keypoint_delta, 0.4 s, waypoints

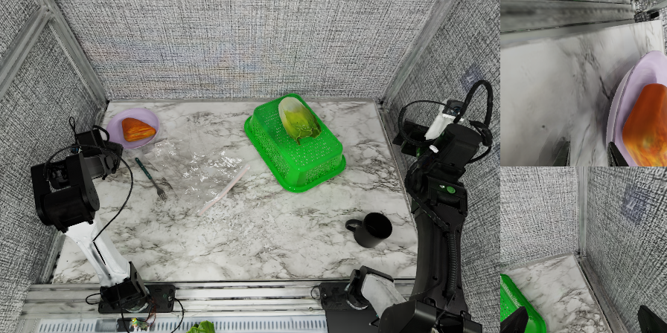R 448 553 454, 34 28 90, 94 0 -35, 91. L -468 870 581, -17 71 69, 28 -63 72, 30. Camera 894, 2 85 52, 100 -2 0

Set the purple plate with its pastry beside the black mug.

R501500500493501501502501501 L501477499498502497501497503
